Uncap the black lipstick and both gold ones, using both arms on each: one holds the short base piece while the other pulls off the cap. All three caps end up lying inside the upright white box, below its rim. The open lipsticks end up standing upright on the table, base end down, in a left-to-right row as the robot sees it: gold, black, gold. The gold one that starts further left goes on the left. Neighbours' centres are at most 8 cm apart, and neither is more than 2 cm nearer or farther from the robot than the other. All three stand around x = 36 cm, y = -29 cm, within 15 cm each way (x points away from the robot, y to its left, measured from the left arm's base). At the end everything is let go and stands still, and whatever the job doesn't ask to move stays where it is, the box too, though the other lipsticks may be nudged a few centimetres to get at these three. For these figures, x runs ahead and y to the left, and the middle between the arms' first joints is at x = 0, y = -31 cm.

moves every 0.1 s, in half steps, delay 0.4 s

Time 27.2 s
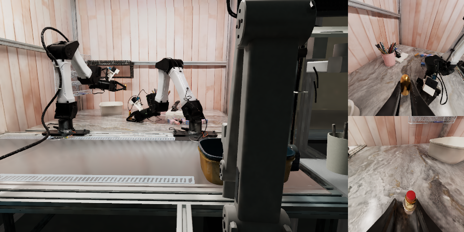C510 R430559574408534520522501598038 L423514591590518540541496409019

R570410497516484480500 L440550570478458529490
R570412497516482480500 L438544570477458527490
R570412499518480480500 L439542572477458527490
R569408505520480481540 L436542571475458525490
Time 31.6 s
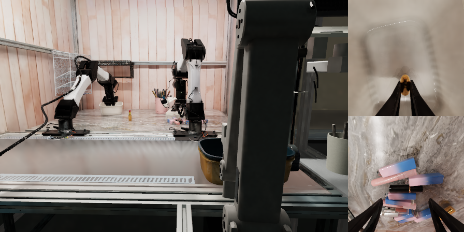C510 R509552562502600498493502600094 L386558644495591542600502507019

hold
hold
hold
hold
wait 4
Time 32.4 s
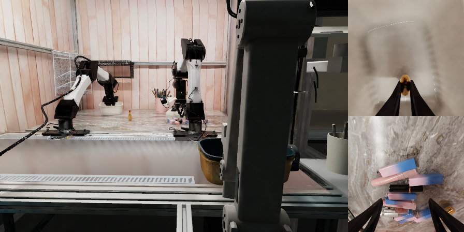C510 R509552562502600498493502600094 L386557644495590542600502507019

R498512500 L500500498500500500514
R496524502 L500500498500500500514
R498532502 L501480496500500500513
R500540500496498499500 L501456494
R501540496 L500434488514510498500
R499534496 L500418486528520496500
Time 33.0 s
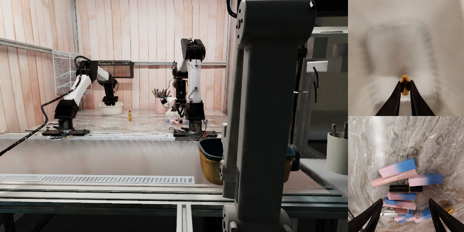C510 R509552563501600498493502600094 L386557645495590543600502507025

R501530496 L503406473538526497508
R501526496 L508382487546530496508
R501524494 L507380505550526496505
R501524492 L505394509546522496500
